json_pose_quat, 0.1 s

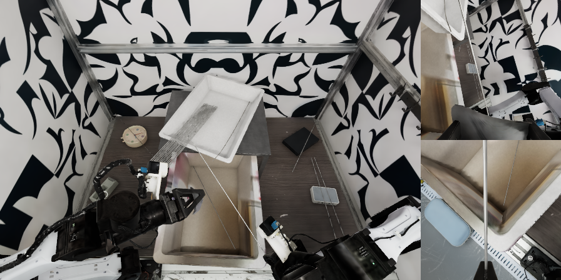R -1 -112 267, 30 43 -85, 62 -76 -17, 2. L 118 80 383, 50 -83 -25, -25 -42 87, 61. Camera -106 48 903, 61 -1 -79, 0 -100 1
{"right": {"position": [-0.001, -0.112, 0.267], "rotation": [0.166, -0.913, -0.302, -0.217], "gripper": 0.002}, "left": {"position": [0.118, 0.080, 0.383], "rotation": [0.537, 0.790, 0.039, 0.293], "gripper": 0.061}}

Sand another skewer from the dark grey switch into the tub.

{"right": {"position": [-0.034, -0.122, 0.245], "rotation": [0.135, -0.936, -0.294, -0.138], "gripper": 0.000}, "left": {"position": [0.125, 0.093, 0.408], "rotation": [0.554, 0.765, 0.063, 0.323], "gripper": 0.057}}
